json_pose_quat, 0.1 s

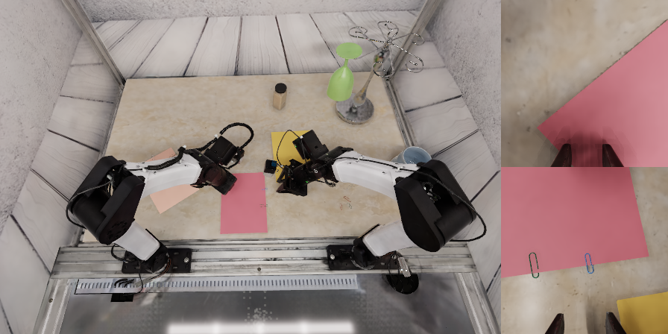R 219 -76 50, 5 56 -83, 99 -13 -3, 33. L 251 106 15, 24 -15 -96, -63 -78 -4, 22. Camera -122 9 825, 47 1 -88, -1 -100 -2
{"right": {"position": [0.219, -0.076, 0.050], "rotation": [0.205, -0.721, -0.627, -0.213], "gripper": 0.033}, "left": {"position": [0.251, 0.106, 0.015], "rotation": [0.031, 0.932, -0.331, 0.142], "gripper": 0.022}}

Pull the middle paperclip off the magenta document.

{"right": {"position": [0.224, -0.047, 0.051], "rotation": [0.224, -0.682, -0.659, -0.225], "gripper": 0.034}, "left": {"position": [0.243, 0.110, -0.006], "rotation": [0.037, 0.933, -0.339, 0.116]}}
